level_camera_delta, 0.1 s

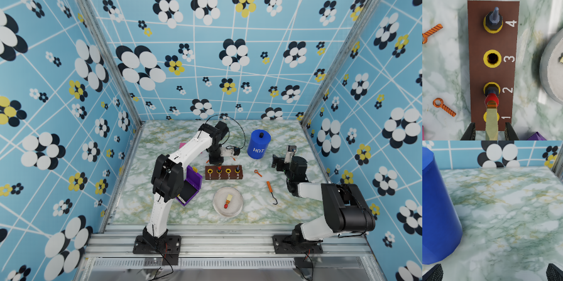R 383 785 513, 7 39 92, 100 0 -7, 93. L 35 758 463, 21 98 0, 3 0 -100, 27. Camera 884, 0 78 62, 100 1 0

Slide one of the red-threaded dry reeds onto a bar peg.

R500500500 L503502498500501498501
